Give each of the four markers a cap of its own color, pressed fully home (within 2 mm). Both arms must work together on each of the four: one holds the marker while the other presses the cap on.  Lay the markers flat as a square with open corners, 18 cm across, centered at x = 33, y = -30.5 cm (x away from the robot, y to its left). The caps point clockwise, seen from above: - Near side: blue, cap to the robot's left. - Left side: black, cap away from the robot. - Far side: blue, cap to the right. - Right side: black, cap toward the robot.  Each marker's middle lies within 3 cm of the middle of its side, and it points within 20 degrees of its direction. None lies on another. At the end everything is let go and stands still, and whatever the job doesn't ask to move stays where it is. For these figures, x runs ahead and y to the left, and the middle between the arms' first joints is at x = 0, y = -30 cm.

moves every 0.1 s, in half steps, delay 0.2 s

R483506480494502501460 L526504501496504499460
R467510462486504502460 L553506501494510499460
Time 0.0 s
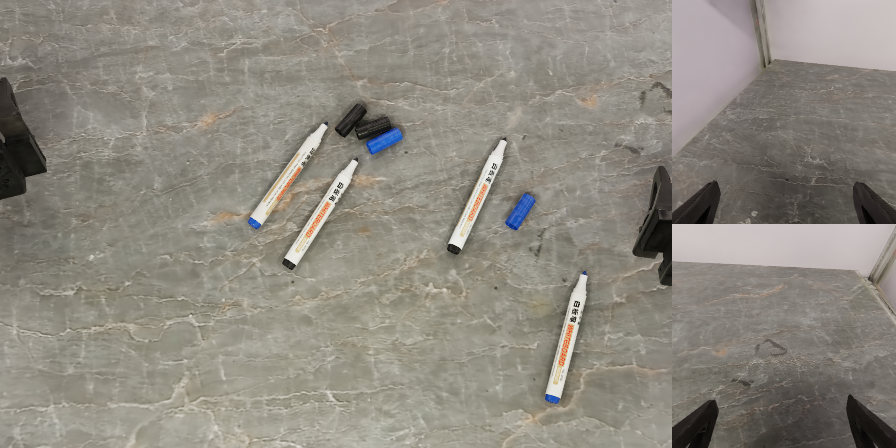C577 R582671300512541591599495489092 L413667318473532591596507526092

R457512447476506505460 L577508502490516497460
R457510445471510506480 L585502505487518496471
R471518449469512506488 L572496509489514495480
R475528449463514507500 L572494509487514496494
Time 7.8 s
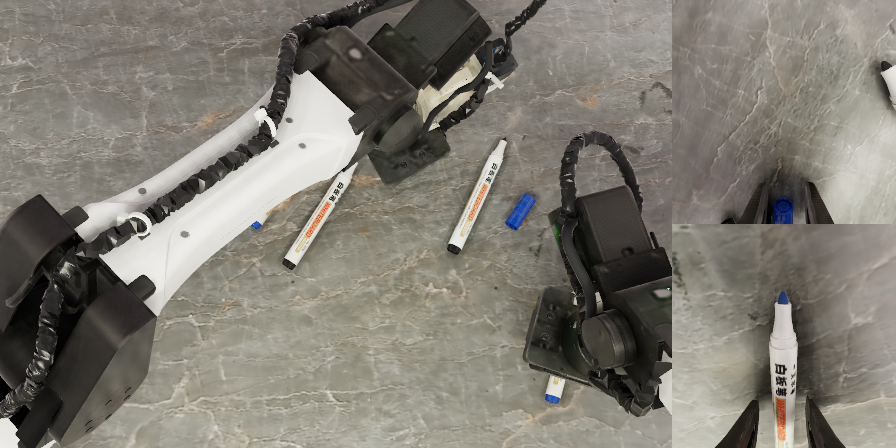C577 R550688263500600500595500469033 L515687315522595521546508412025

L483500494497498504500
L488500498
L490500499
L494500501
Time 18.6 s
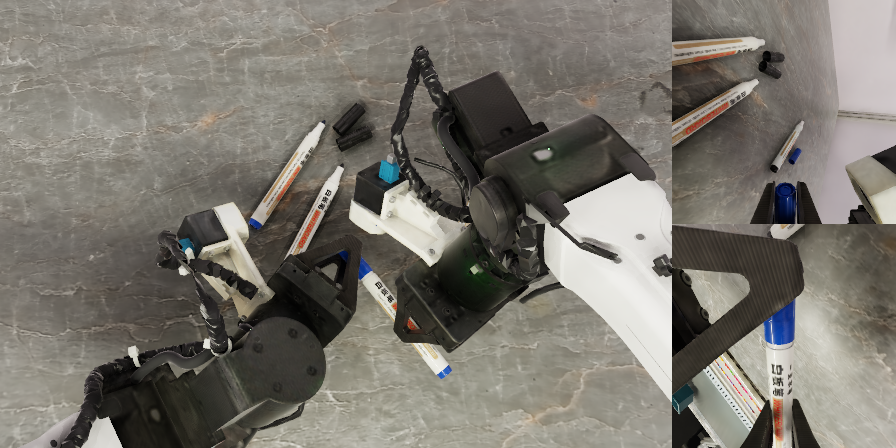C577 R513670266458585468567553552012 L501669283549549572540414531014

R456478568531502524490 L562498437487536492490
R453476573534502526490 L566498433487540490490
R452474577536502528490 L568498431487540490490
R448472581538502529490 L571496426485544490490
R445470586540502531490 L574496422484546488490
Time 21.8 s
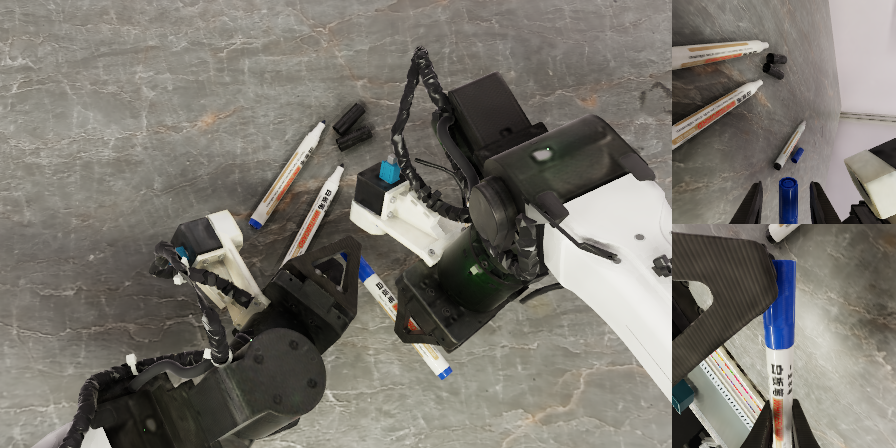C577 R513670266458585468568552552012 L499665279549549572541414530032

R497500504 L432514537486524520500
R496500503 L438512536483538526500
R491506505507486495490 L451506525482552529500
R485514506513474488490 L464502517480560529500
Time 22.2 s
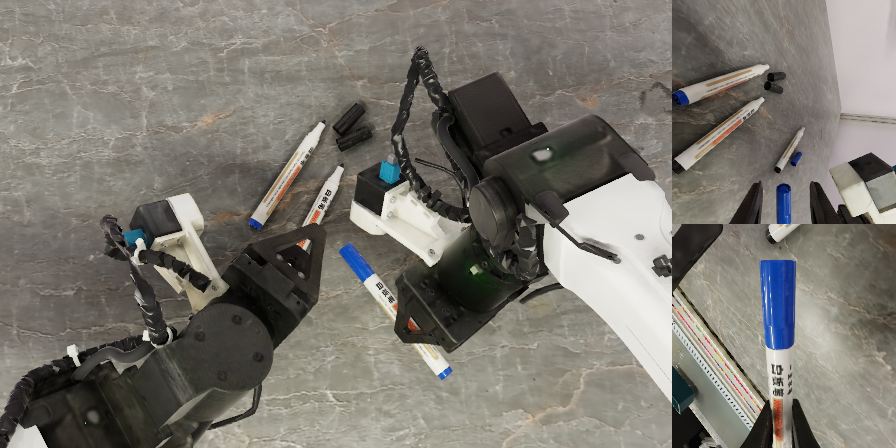C577 R513670266458585468568552552012 L488665287548555569547418533032

R479522507518462484490 L475494511482564529500
R480532503519456477490 L477494507484564528500
R486538500519454475490 L476504501482564531500
R490536503521454475490 L471514498480562535500
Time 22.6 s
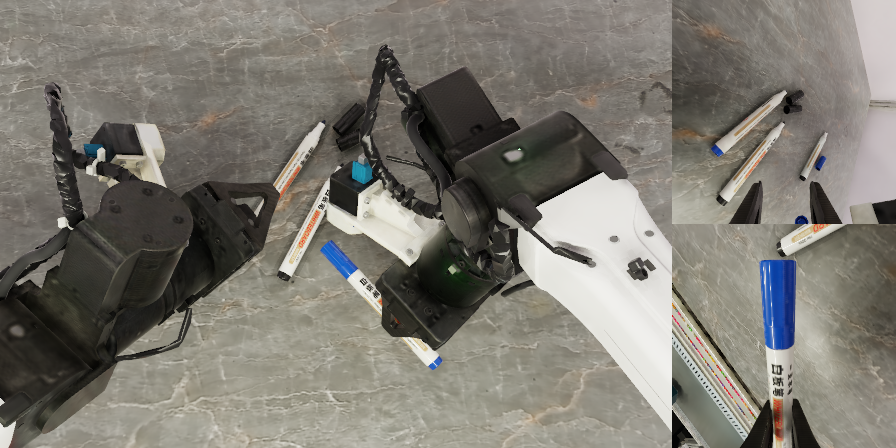C577 R509671267467590471562544565012 L481664294551567554564428527032

R491536507525454477490 L471516494482562535500
R491536509525454479490 L471512492484560534500
R491538511528454480490 L471510492486558534500
R490538517530454482490 L469508492486556534500
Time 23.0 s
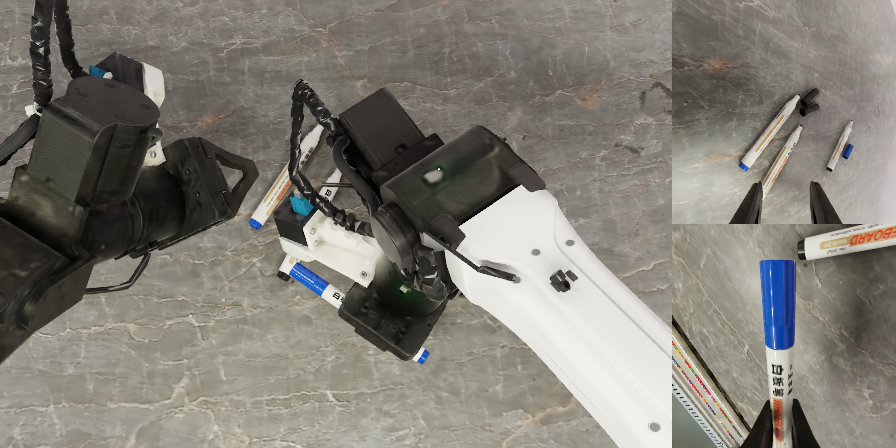C577 R506674266482595475549530582012 L476665299549579537581443514032

R490540519532454484490 L469506492489556536500
R492544517532454484490 L468506490491554536500
R498550512532454486490 L468506488492548531500
R502550512531456488490 L466506488491540527500
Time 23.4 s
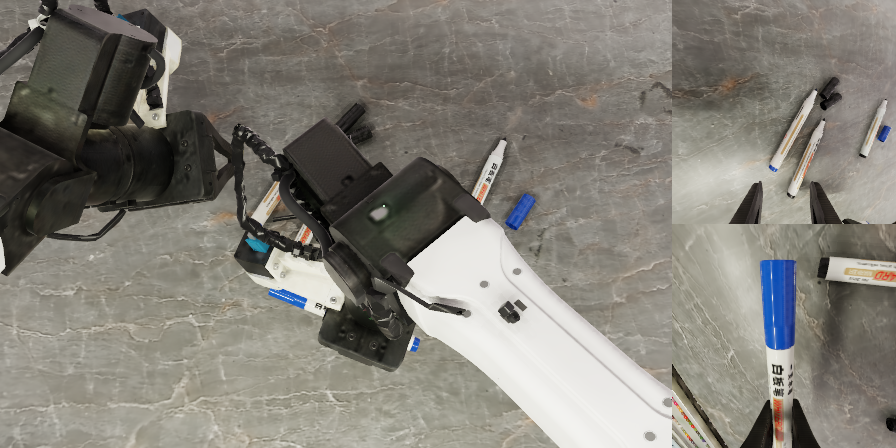C577 R504678268492599487531514594012 L472666302541588523591459494032

R502536514525466491490 L470506488493528521500
R498522518520478495490 L475502491494520515500
R496514519514486500490 L477500493495514509500
R499518510510492499490 L480498499495510507500
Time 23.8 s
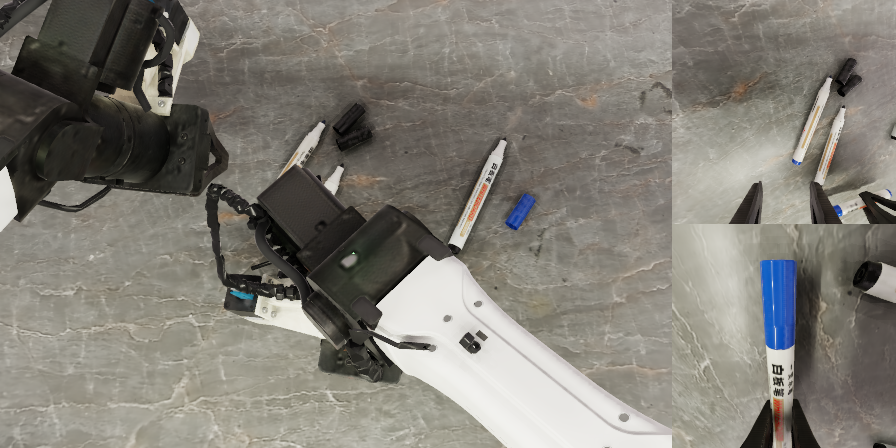C577 R504684268499600496515504599012 L469666302534593516593470480032

R501516506506494499490 L484498500495506505500
R501516504504496497490 L490498497494504503500
R500520502 L493498493494504501500
R502520500 L493498493
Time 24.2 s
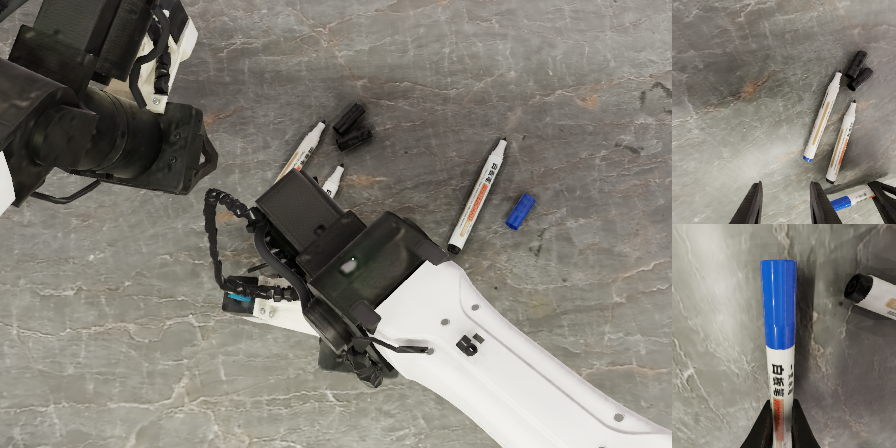C577 R504685269498600499513501599012 L467667303531594515593473476032

R504520499 L495496495
R504518497 L495496495
R504516497 L497496494
R506516497 L499498494
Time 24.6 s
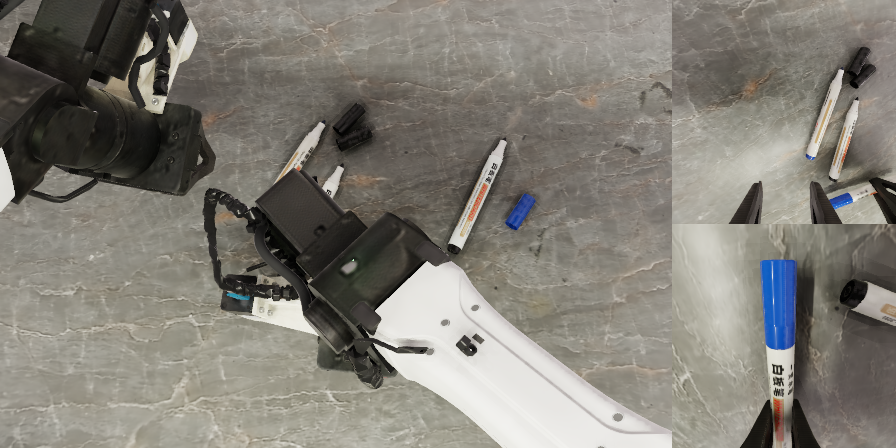C577 R503686269498600500513500599012 L466666303530594514593473476032

R506516497 L501500496
R506516497 L504500497
R502512498
R502508498
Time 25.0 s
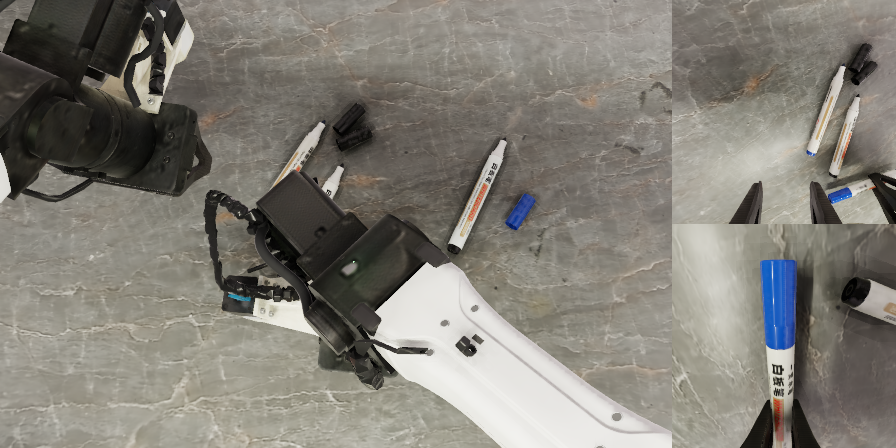C577 R504687269499600500513500599012 L466666302531594513593473476032

R500504500
hold
hold
hold
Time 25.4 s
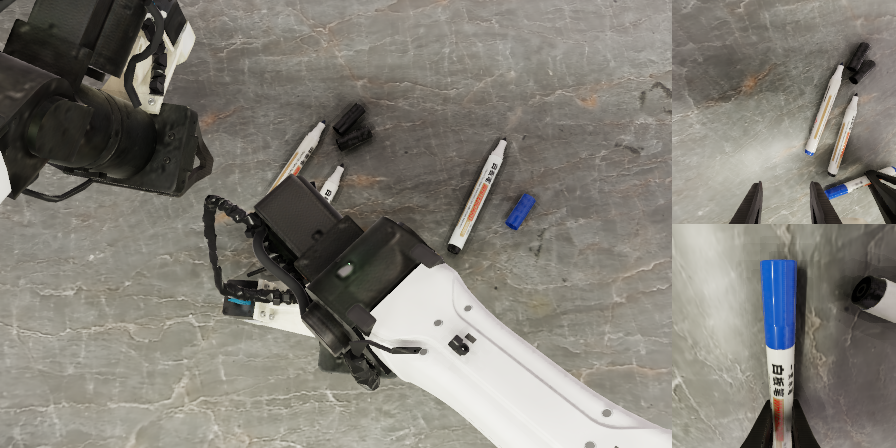C577 R504688269500600500512500599012 L466666302531594512593472476032

hold
hold
R500500500500500502523
R500500500500500502523
R500500500500500500519
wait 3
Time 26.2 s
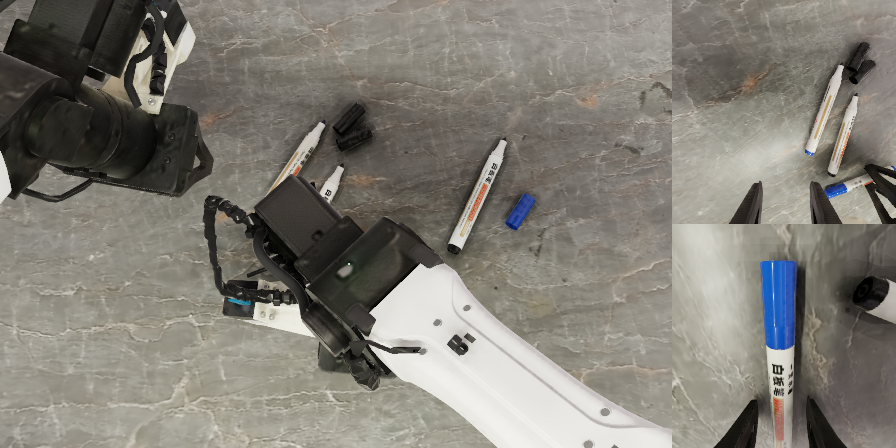C577 R504688269500600500512500599034 L466666302531594512593472476032

R500480500
R502462500
R504450518502496500500
R503440538504494501500
R507442556506488503495
R515454565506484499495
R521474566504480497500
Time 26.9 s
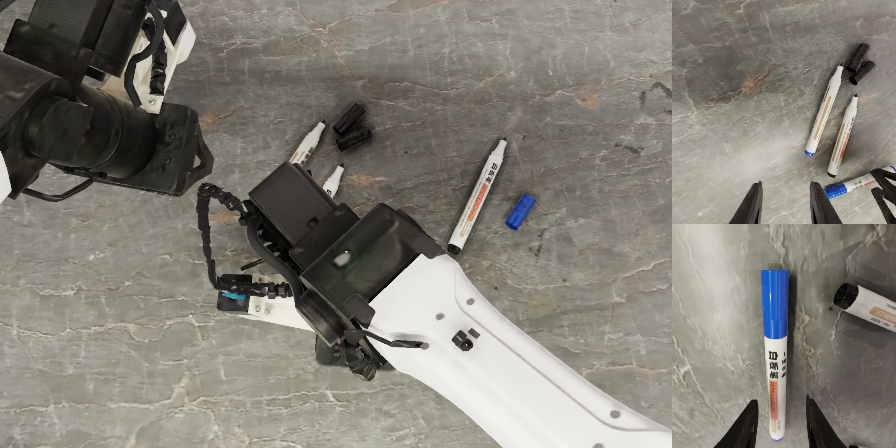C577 R503681273498600502509499600033 L466666302532594512593472476032

R520488564503476494500
R520492562503474496500
R517490566503474496500
R515490569506474497500
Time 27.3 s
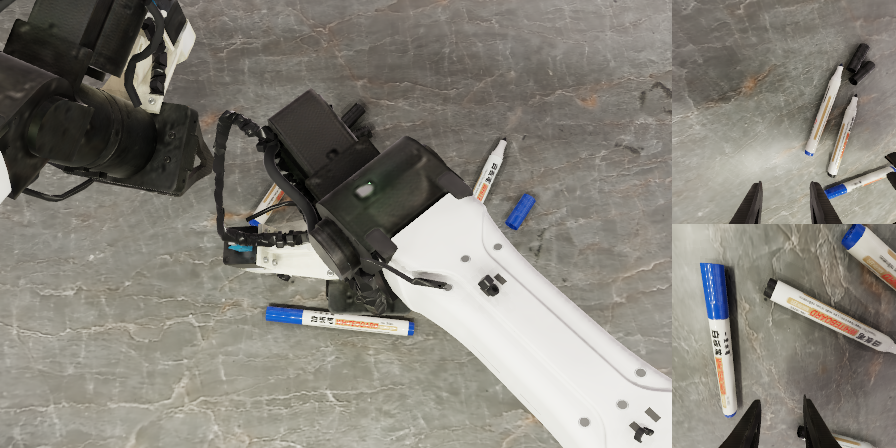C577 R505679285498600504498496600030 L466666302532594512593472476032

R515494569506474497500
R516496560506474497500
R516498558504474497500
R513498555506476497500
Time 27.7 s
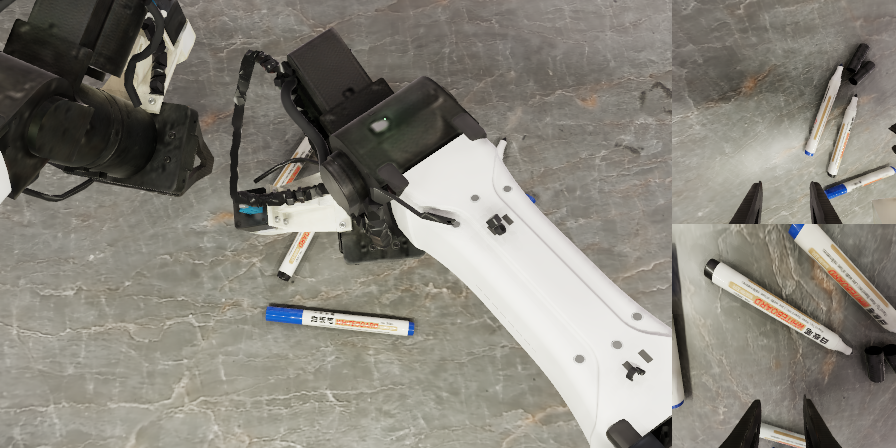C577 R507679295498600506488493599030 L466666302532594512593472476032

R513498553506476497500
R512500547506476497500
R512500547506474499500
R512500545506474499500
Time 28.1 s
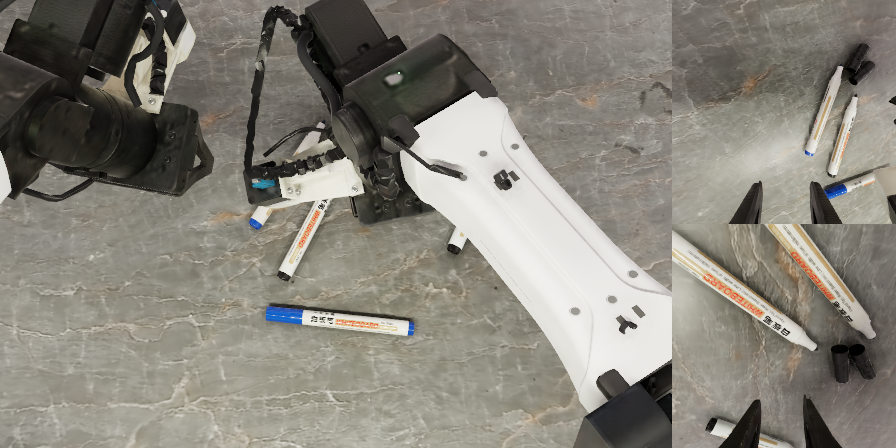C577 R508679304497600509476491597030 L466666302532594512593472476032

R512500543506476499500
R507500539504476501500
R504500534504478501500
R503500524502484502500
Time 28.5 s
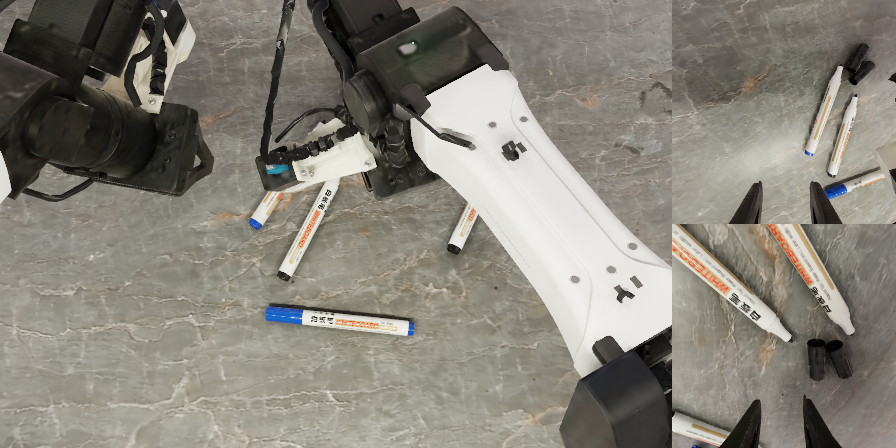C577 R510680310496599511465488593030 L466666302532594512593472476032

R503498520502488502500
R501498520502490502500
R501498522502490502500
R503500522500492502500
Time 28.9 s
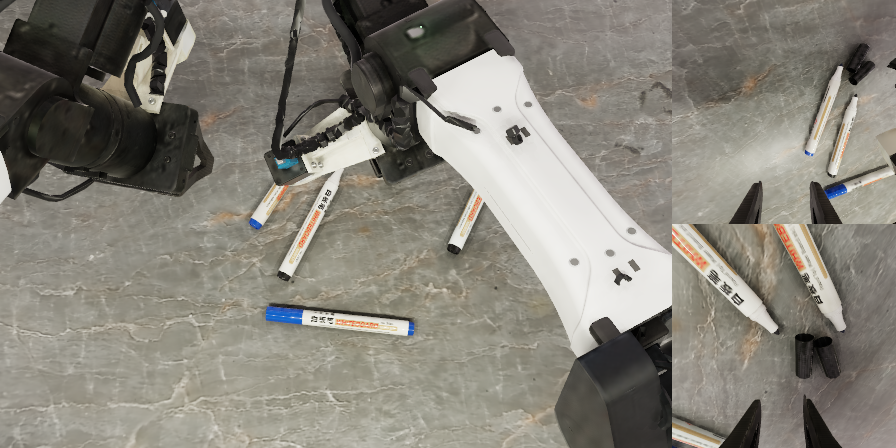C577 R511681313496599512459487590030 L466666302532594512593472476032

R505502520500494502500
R504502518
R501498510
R499496508
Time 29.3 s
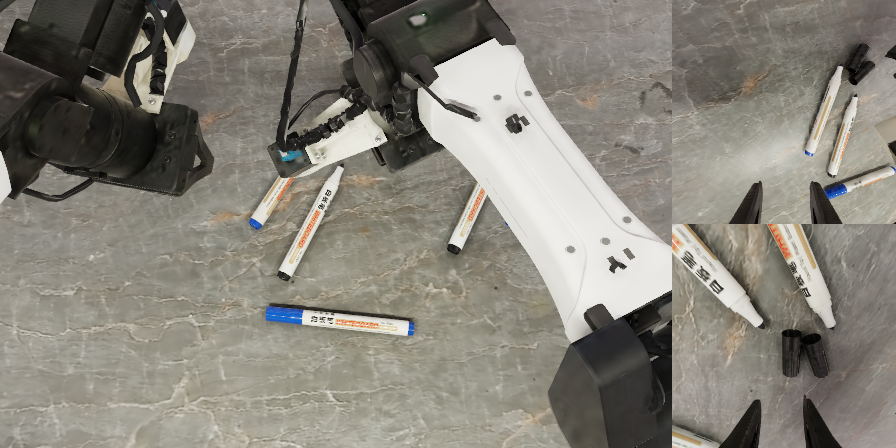C577 R511682316496599513456486589030 L466666302532594513593472476032

R499494504
R499494504
R500496502
R499496504
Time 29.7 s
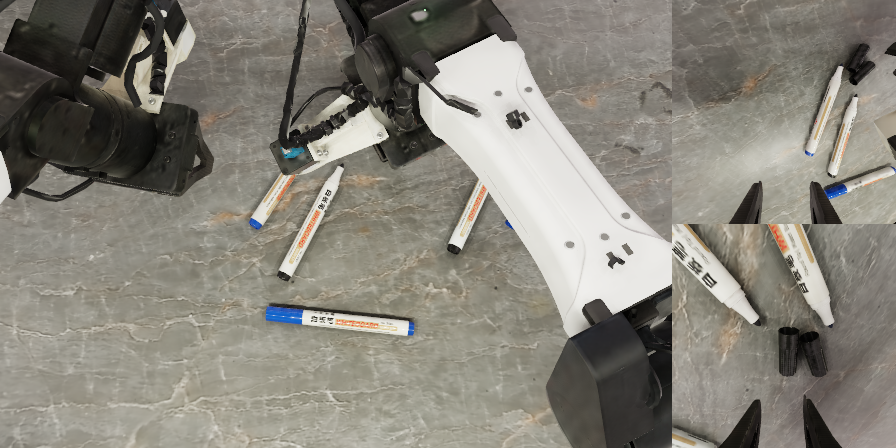C577 R511682316495599513455486588030 L466666302531594513593472476032

R501496504
hold
hold
hold
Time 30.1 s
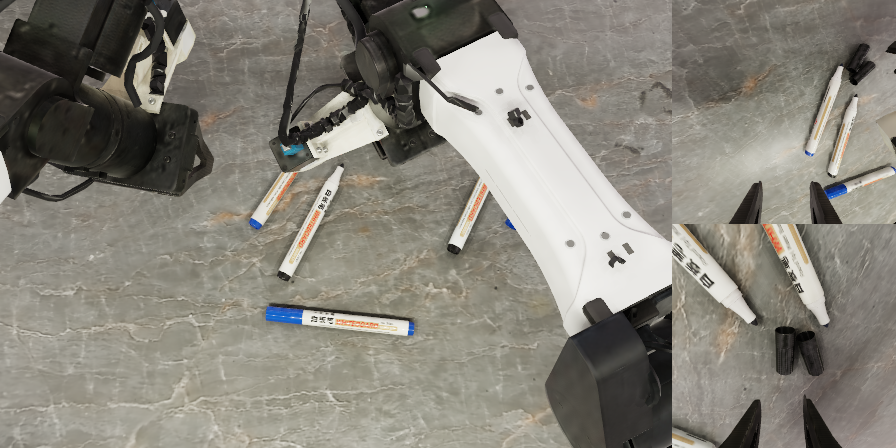C577 R511681317494599513456486589030 L466666302531594513593472476032

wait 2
R500508502
R502514502500502500500
R503522504500504502500
R503530504
R504534501
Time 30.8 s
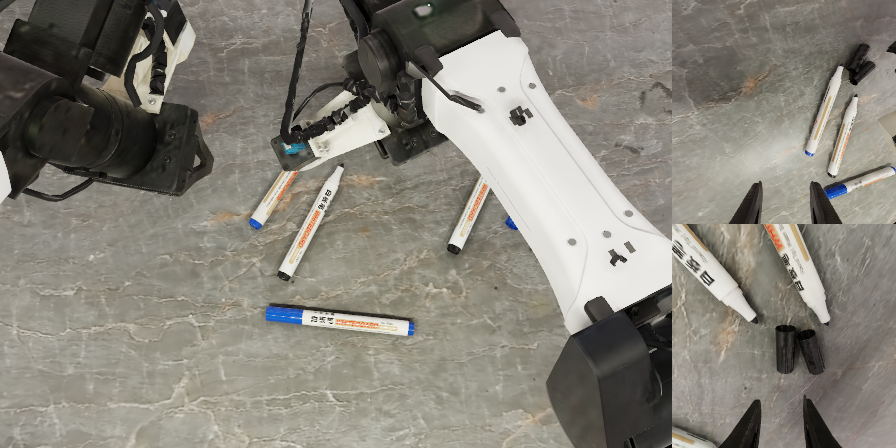C577 R511682317494599513456486589030 L466666302531594513593472476032

R502532502
R500528502
R498526500
R494520497
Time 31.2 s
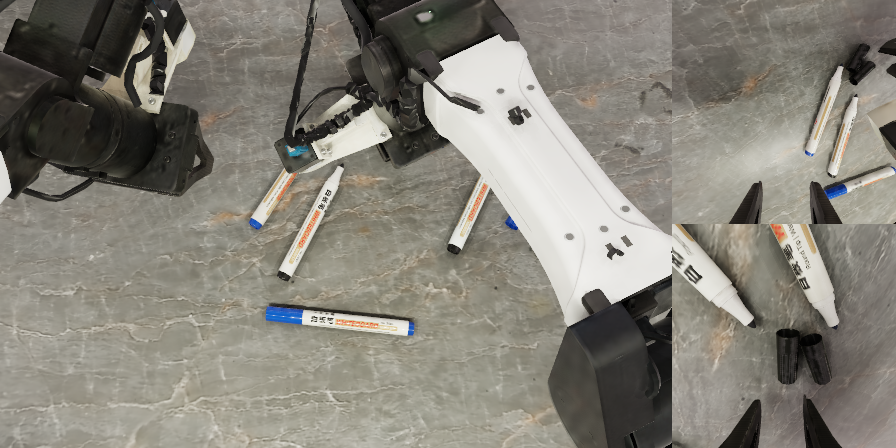C577 R512685317494599513456486589030 L466666302531594513593472476032

R487514494
R483512490
R480510488
R476510487
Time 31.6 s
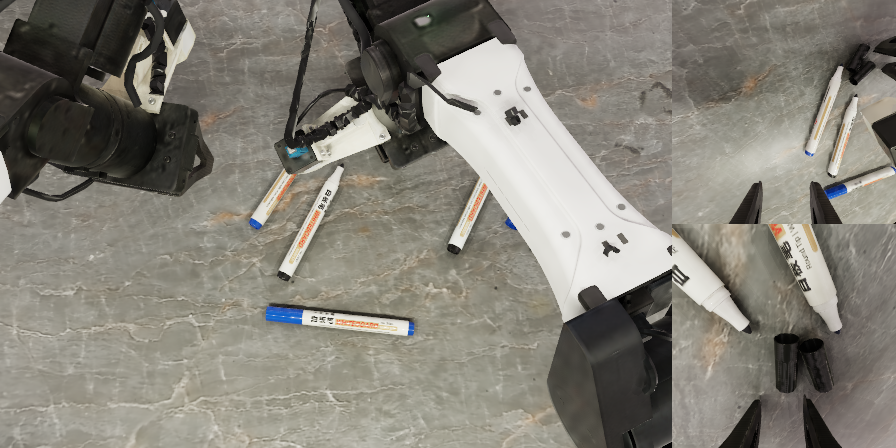C577 R511686317494599513457485589030 L466666302531594513593472476032

R474510485
R478510487
R482510488
R483510490
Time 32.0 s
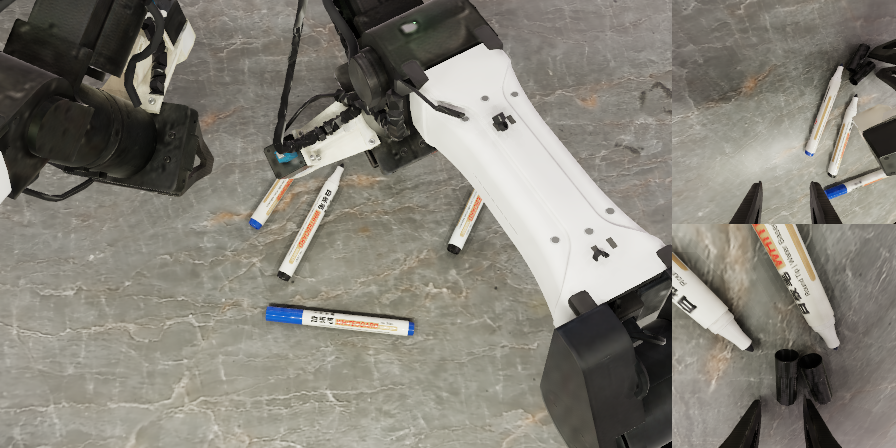C577 R508687316493599513457486589030 L466666302531594513593472476032

R485510492
R487510492
R491508495
R494508497
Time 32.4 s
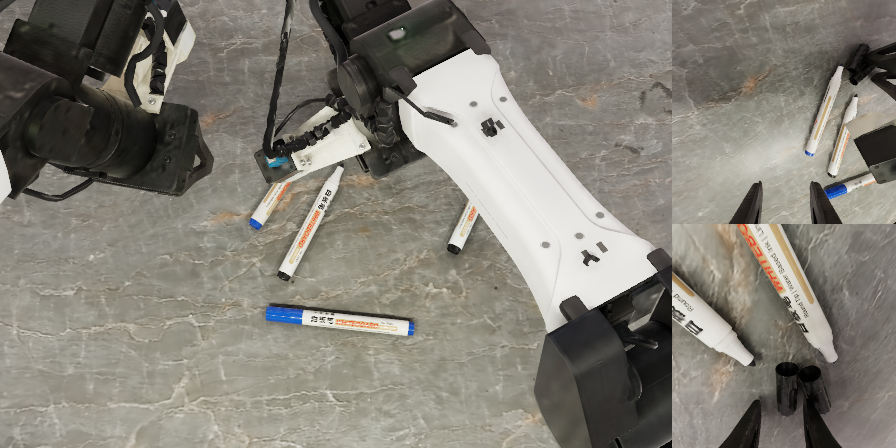C577 R507687315493599513457486589030 L466666302531594513593472476032

R496508497
R496508497
R496506497
R497506496
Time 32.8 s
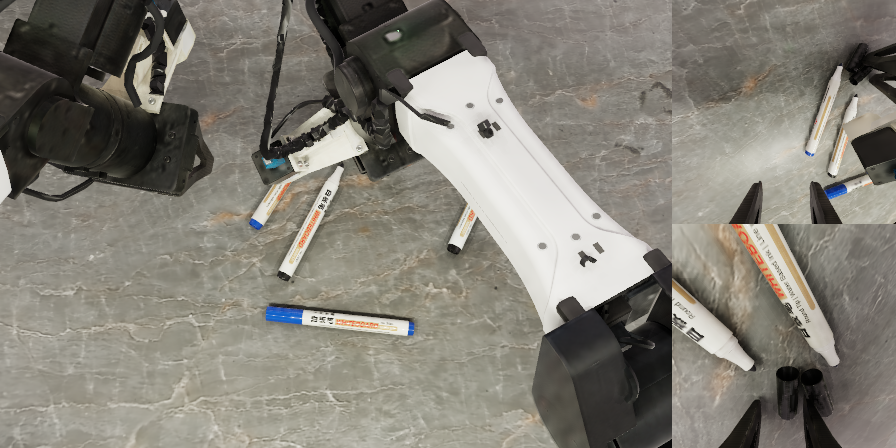C577 R506687315493599512458486589030 L466666302531594513593472476032

R502504498
R504504499
R504502501
R504500501
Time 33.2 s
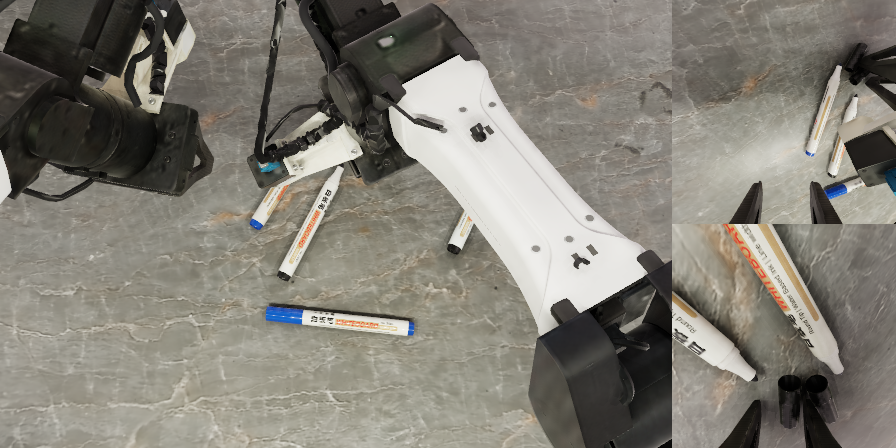C577 R506688314494599512458486590030 L466666302531594513593472476032

R504502499
R504500499498500498470
R504502499498500498470
R504500501500500498487
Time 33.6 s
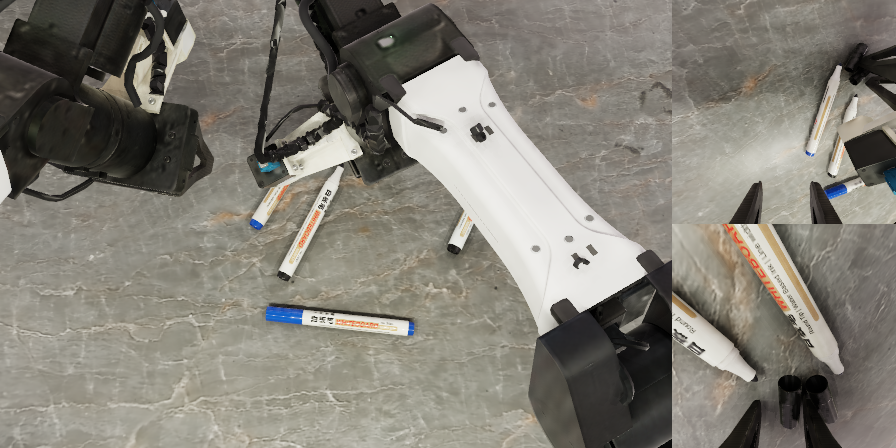C577 R506688314494599513458486590014 L466666302531594513593472476032

R502500502500500500487
R502500502500500500487
R502482502
R504464499
R508442485502500502490
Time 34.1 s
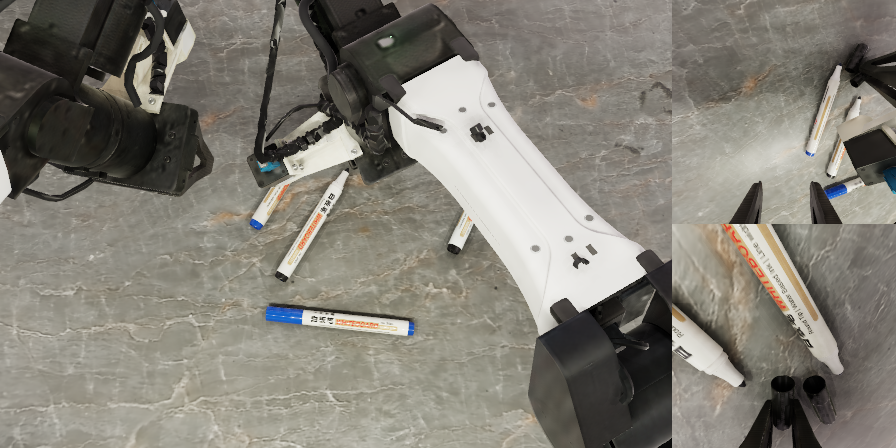C577 R506688314494599513458486590013 L466666302531594513593472476032

R514422470506500503490
R522416449515498506490 L526504497
R524398440526498513490 L550510494500502502500
R519400441535498518490 L572514493
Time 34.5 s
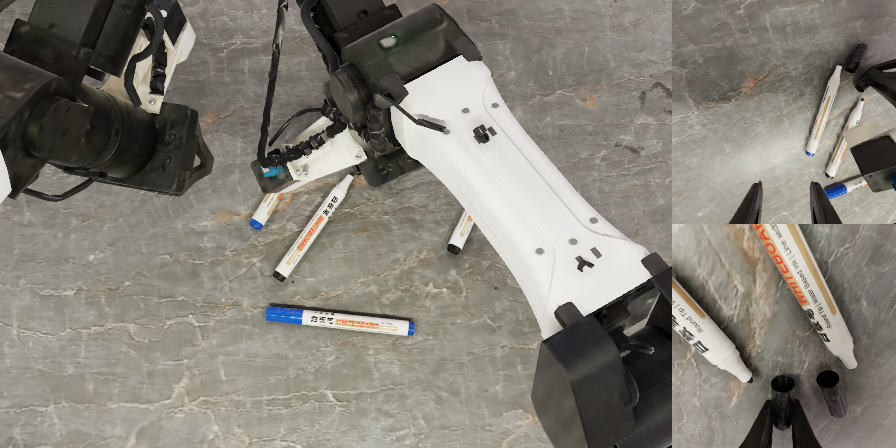C577 R509686309496600509458490590013 L466666302531594513593472476032

R510412450539498521490 L582512495503504504500
R506432457539498521490 L581508502504502503500
R506446457539498521490 L577506506506500503500
R505450463539498523490 L575508504506500503500
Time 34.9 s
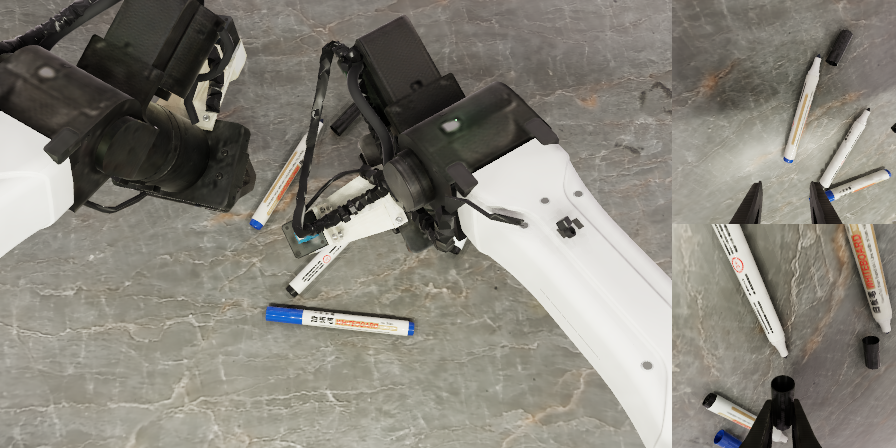C577 R515677295492598518457480588013 L478670299529595510593474472032

R504448467539498523490 L575508502504500503500
R501448476541498523490 L577508502504500503500
R499450476541498523490 L577508500504500503500
R499454476539498523490 L574510496505502505500
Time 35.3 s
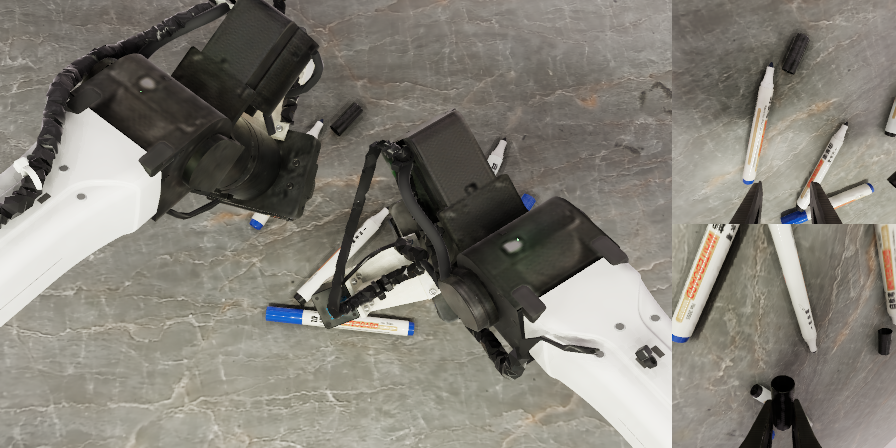C577 R519674284486594531457465584013 L493673298528595510592476468032

R499454480539498523490 L570512495503502506500
R498452484539498523490 L566512495503502506500
R496452486539498523490 L560512494501500508500
R494454487537498523490 L554510495501500508500
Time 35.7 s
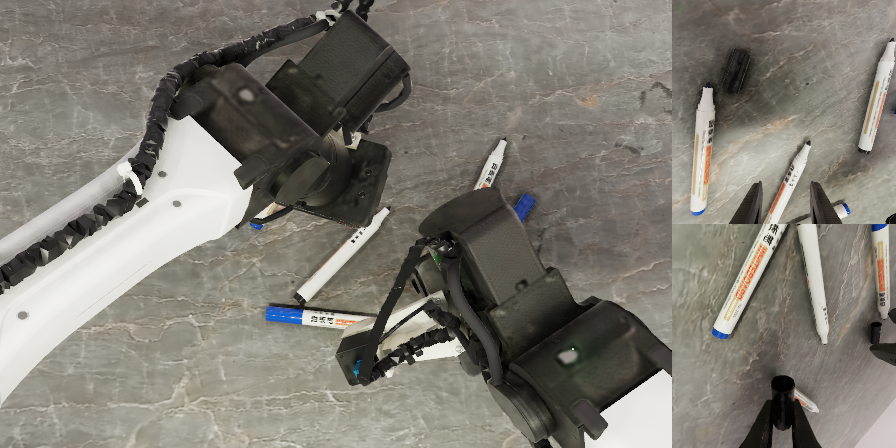C577 R522673277479588542459453578013 L505675297527596511591478465032

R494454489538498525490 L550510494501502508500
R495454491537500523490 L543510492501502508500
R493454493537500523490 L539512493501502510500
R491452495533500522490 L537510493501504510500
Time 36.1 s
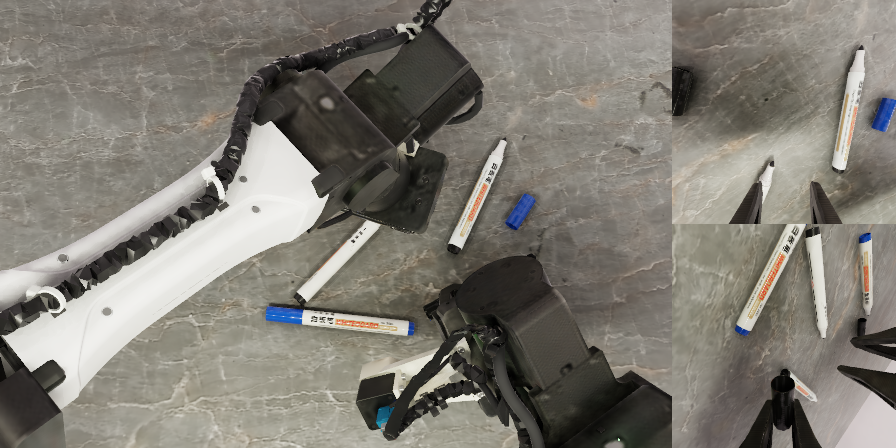C577 R524672272474582551460443572013 L514676297525596511591480463032

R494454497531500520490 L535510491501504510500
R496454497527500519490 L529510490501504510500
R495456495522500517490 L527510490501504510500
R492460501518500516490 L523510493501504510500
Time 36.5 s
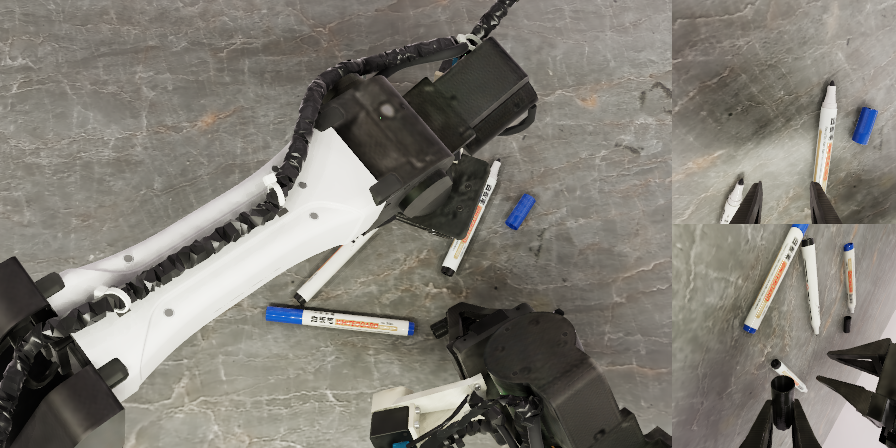C577 R525670268470576558463435566013 L522678296523597511590483460032

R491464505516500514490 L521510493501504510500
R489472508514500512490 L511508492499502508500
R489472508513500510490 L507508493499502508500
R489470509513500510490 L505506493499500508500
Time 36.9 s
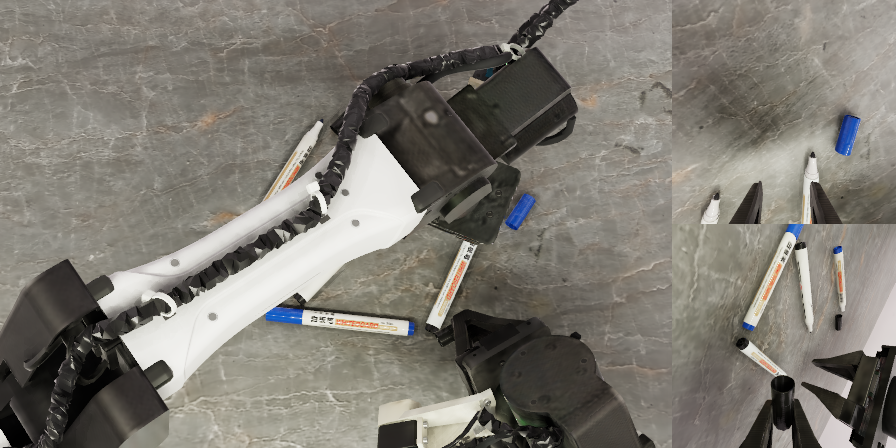C577 R525668267468574560464433564013 L527679296522597512589485457032

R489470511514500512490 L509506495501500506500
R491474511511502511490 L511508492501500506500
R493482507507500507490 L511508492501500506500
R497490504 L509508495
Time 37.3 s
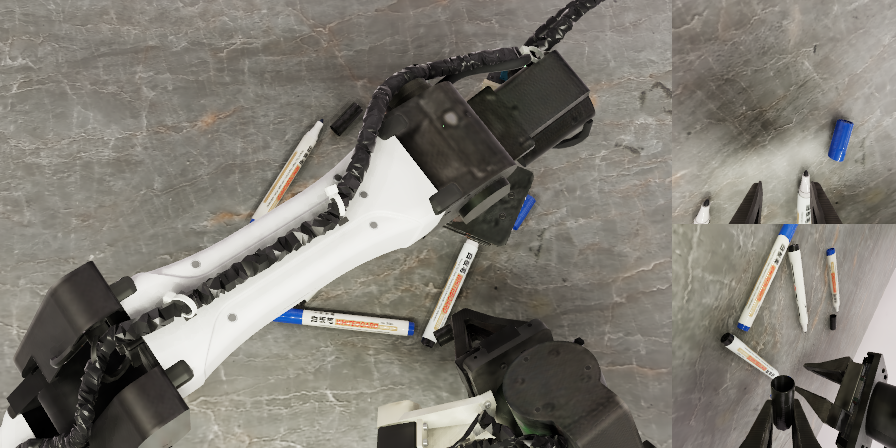C577 R524666268466570563466429561013 L529680295520597511589487456032

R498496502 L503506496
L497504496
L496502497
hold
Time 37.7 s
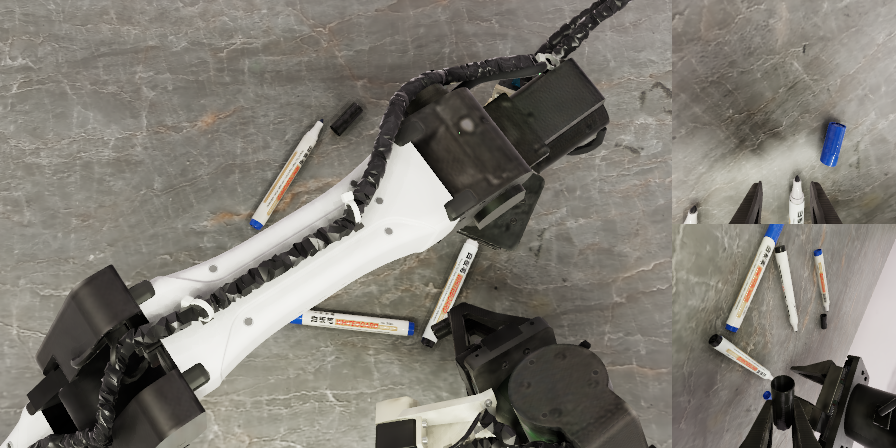C577 R524665269465569564467427560013 L530681295520597511589487456032

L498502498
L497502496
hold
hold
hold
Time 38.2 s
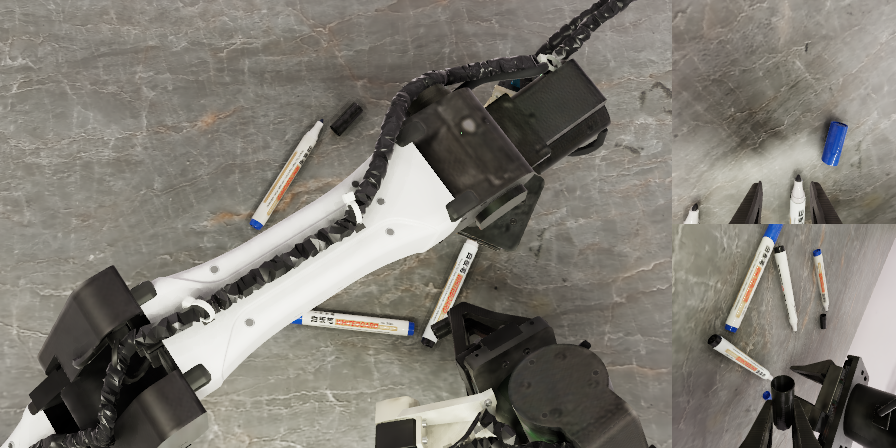C577 R524665269465569564467427560013 L530681295519598512589488457032

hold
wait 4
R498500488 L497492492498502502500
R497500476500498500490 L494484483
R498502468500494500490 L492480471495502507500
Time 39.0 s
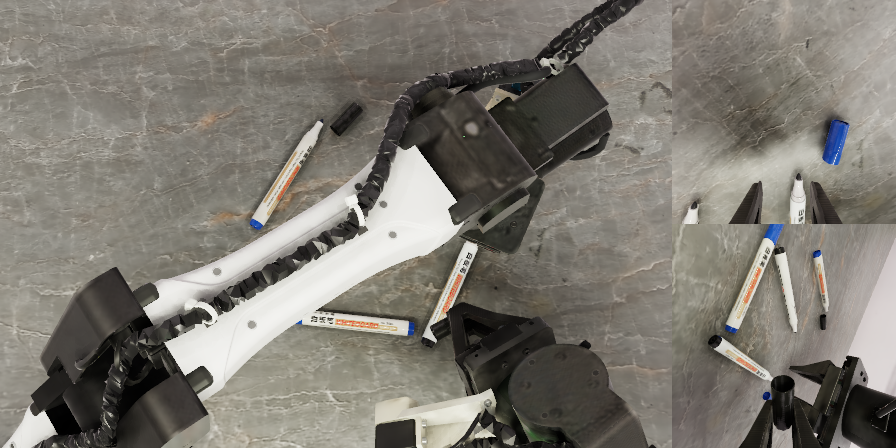C577 R523664268464568564467427560013 L530681294518598512589489457032

R501510464500494498490 L489478463493502509500
R505518461497494496490 L487476459493500511500
R503518461496492497490 L484482458493500511500
R503516461496492497490 L478494456492500513500
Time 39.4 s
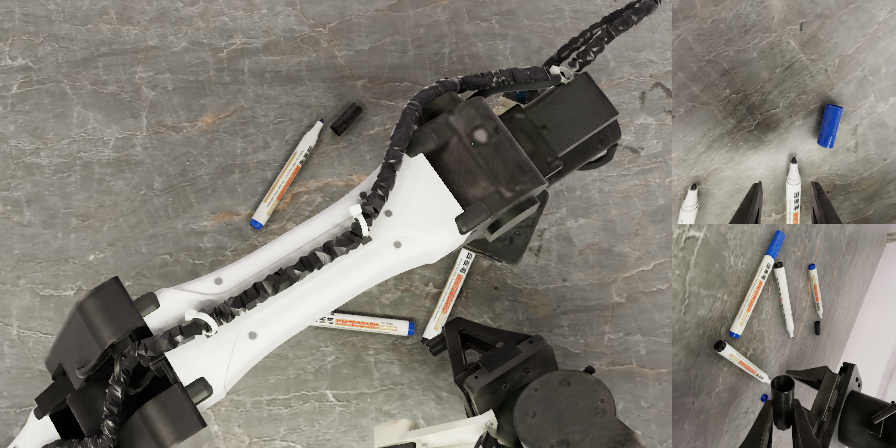C577 R522663263460567563465425557013 L530678289515599509589491456032

R503516463497492494490 L478494456492500513500
R501518462495492495490 L478496458492498513500
R503518463495494495490 L476498459492498513500
R506518467495496495490 L477500461492498513500
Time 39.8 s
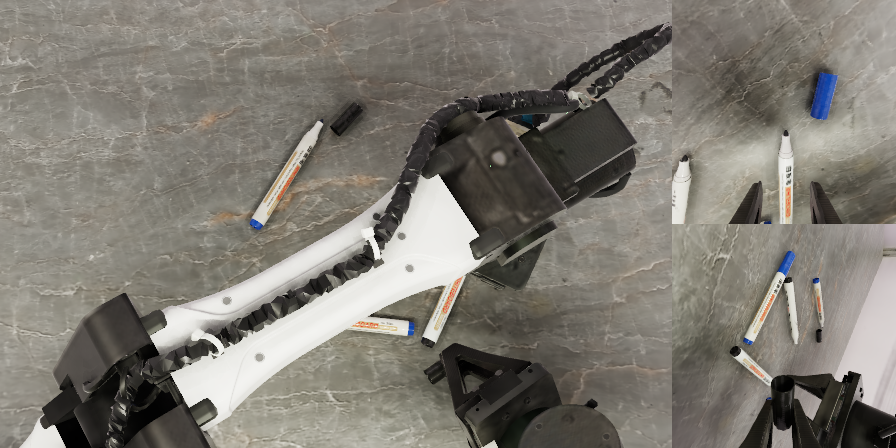C577 R521663258456566561462425554013 L528678283509599505589495456032

R508518469497500494490 L477504465492498513500
R509520479495502495490 L480502472493498511500
R511518489495504495490 L481506476493500509500
R512518496496506497490 L481508478495500509500
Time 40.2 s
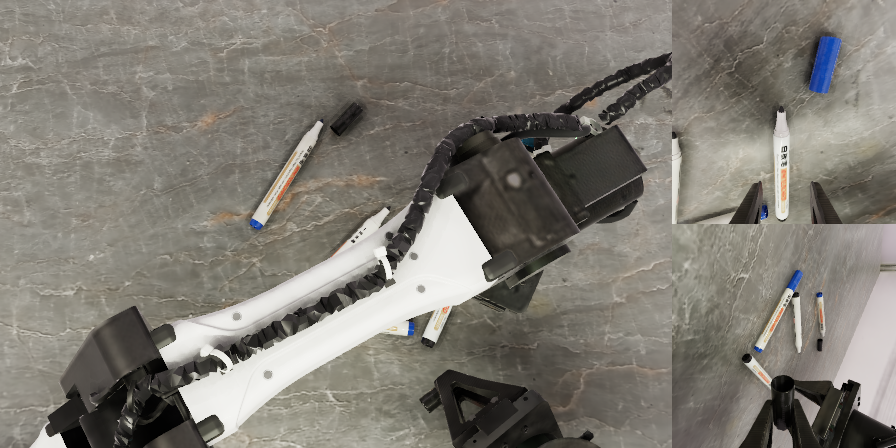C577 R520663254454566559460425553013 L527679280506600503590497456032

R510516497496506497490 L481512476495500509500
R510514499497506496490 L483510476495500507500
R510514499497506496490 L487504478
R508512497 L492496483
